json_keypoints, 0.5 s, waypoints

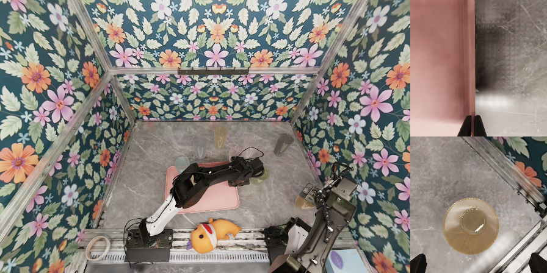R 122 -418 159, 37 -34 -87, -68 -73 0, 93. L 257 -101 44, 25 0 -97, 7 -100 2, 4. Camera -119 63 888, 63 0 -78, -1 -100 0
{"right": {"points": [78.4, -377.4, 263.4, 160.8, -376.5, 159.4, 83.7, -459.1, 159.1]}, "left": {"points": [227.4, -100.6, 159.9, 258.1, -112.9, 44.0, 256.5, -89.3, 43.4]}}

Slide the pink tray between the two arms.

{"right": {"points": [78.3, -377.3, 263.2, 160.7, -376.4, 159.3, 83.6, -459.0, 158.9]}, "left": {"points": [224.1, -99.7, 139.9, 249.4, -106.8, 22.4, 247.7, -86.9, 22.5]}}
